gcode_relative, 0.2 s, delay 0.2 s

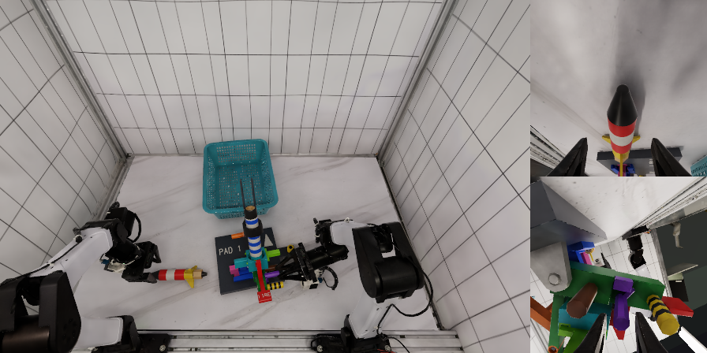R 176 -108 107, -27 93 -24, -93 -19 30, 26. L 198 275 62, 0 -31 -95, 100 0 0, 56. Camera -123 -60 886, 65 0 -76, 0 -100 0

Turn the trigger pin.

T1 G91 G1 X-0.5 Y0.0 Z-0.1 A0.0 B0.0 C0.0 S25.6
